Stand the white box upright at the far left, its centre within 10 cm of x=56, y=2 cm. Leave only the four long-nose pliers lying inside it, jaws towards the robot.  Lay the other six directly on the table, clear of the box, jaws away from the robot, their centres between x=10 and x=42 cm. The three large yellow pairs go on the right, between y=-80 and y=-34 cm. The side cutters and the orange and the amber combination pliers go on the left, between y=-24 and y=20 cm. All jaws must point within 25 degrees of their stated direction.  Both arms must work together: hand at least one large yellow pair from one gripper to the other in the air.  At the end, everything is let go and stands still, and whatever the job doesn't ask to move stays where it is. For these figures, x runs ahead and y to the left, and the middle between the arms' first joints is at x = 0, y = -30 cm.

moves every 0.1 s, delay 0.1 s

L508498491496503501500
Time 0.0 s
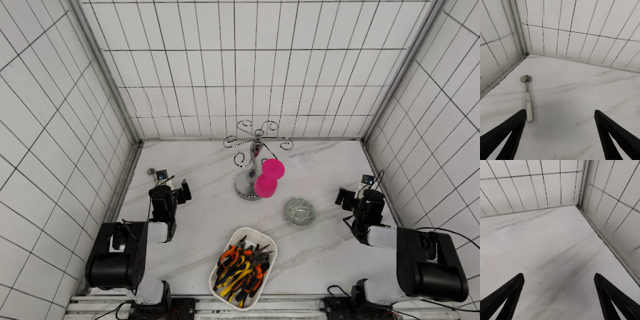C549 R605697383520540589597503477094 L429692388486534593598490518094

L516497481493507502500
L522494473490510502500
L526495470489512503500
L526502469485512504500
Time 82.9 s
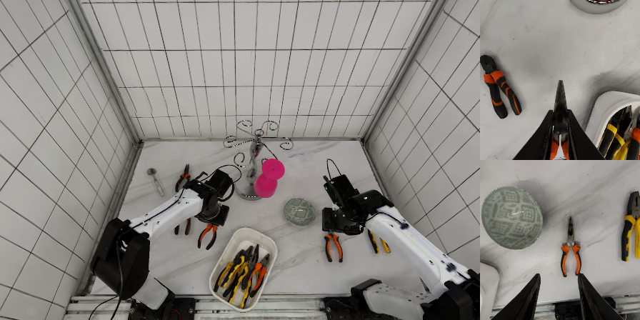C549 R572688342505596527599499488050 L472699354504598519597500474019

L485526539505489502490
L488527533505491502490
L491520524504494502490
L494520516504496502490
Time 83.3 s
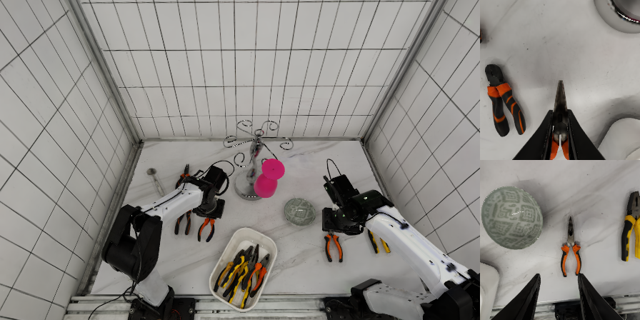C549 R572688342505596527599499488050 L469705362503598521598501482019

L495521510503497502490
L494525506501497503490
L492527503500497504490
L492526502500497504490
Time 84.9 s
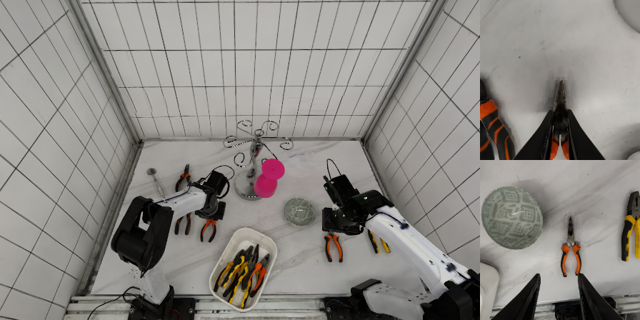C549 R572688342505596527599499488050 L468715366502597523599502483019

L496502500
hold
hold
hold
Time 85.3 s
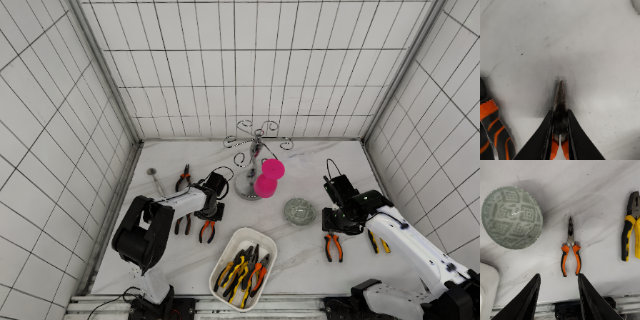C549 R572688342505596527599499488050 L467716366500597524599504485019

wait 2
L500500499500500500514
L500500499500500500514
L500500499500500500512
hold
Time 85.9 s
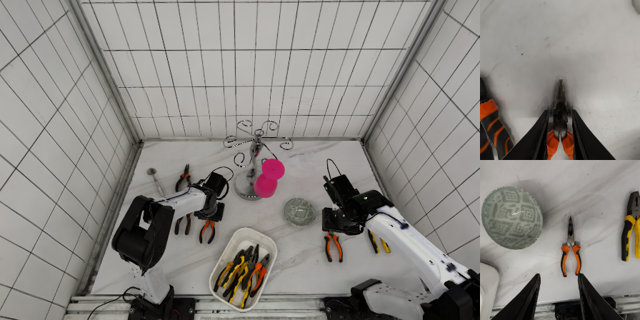C549 R572688342505596527599499488050 L467716366500597524599504485031

hold
hold
L500478495
L499456490
L501441476500502500500
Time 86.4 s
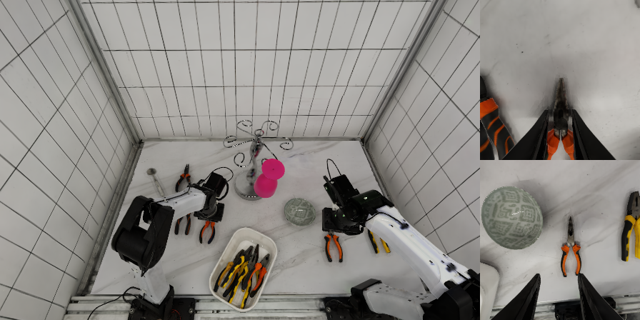C549 R572688342505596527599499488050 L467715364500597523599504485031

L505434466501504500500
L509450455499505501505
L510467451496506502505
L510478453495505503500
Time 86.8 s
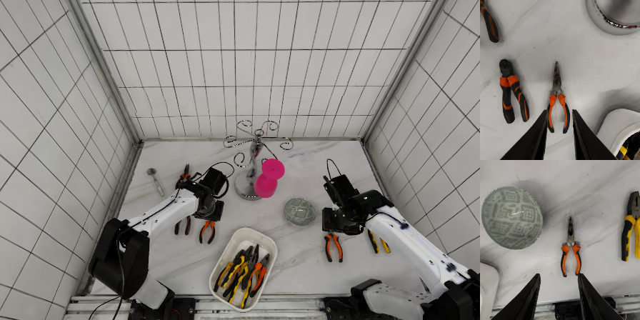C549 R572688342505596527599499488050 L469697356502596527598503481034

L512486455495505503500
L515489455496505503500
L516492457497505503500
L516496457497505503505
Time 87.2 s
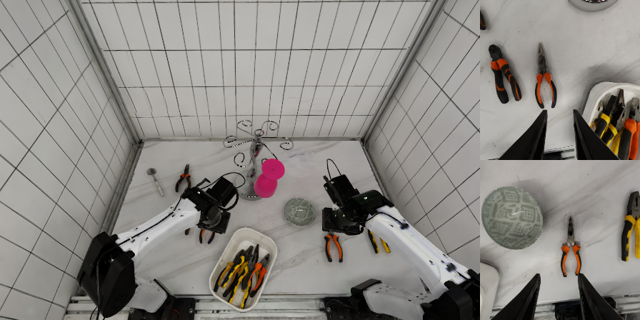C549 R572688342505596527599499488050 L476692343503597524596503473035

L516498458497504503505
L514498463498503503500
L515498463498503503500
L516497463499503503500
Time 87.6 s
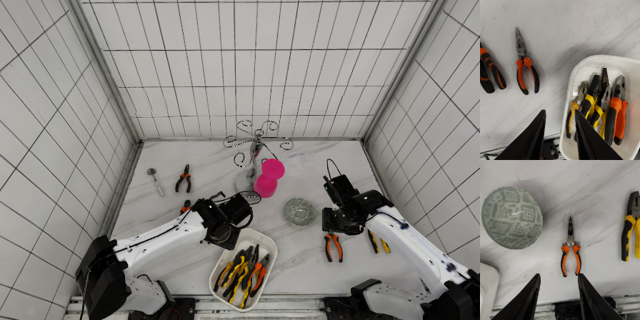C549 R572688342505596527599499488050 L484691331504597522594504466039

L515497466499503502500
L516496466499503502500
L517495467499503502500
L519495467500503502500
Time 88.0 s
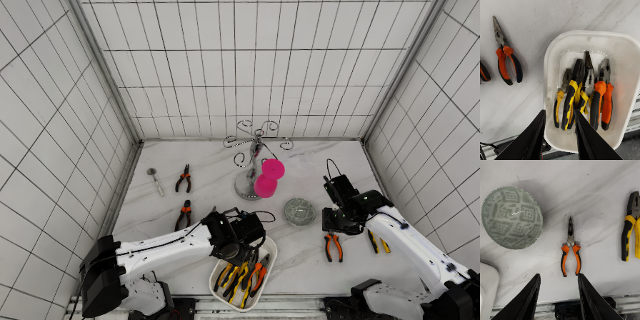C549 R572688342505596527599499488050 L490691319504598521591505459039

L513495479
L510495483500500502506
L508495486500500502506
L510495484500502502500
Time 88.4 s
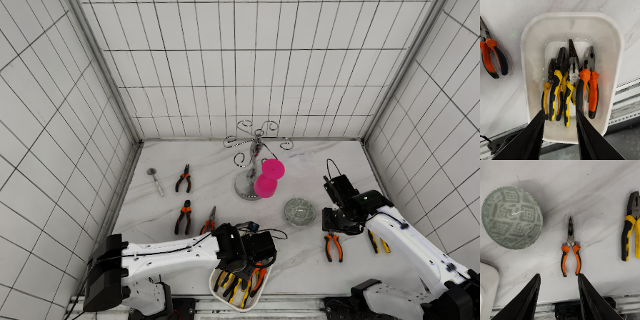C549 R572688342505596527599499488050 L495691312505598520590505456043

L509495484500503502500
L506496488
L505496490
L504496492500501502500
